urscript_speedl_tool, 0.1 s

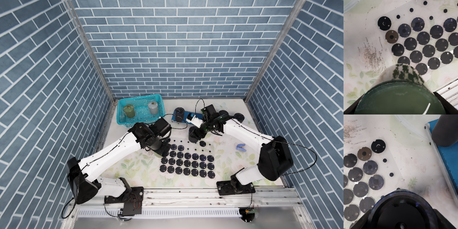R 136 738 462, -47 84 28, 53 2 85, 69. L -67 682 331, 15 95 26, 85 1 -53, 78. Camera 883, -1 78 63, 100 1 0

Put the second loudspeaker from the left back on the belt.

speedl(in_tool([0.031, 0.145, 0.019, 0.10, 0.00, -0.14]), a=5) # right
rq_move(91) # right
speedl(in_tool([0.000, 0.000, 0.000, 0.00, 0.00, 0.00]), a=5) # left
rq_move(67) # left
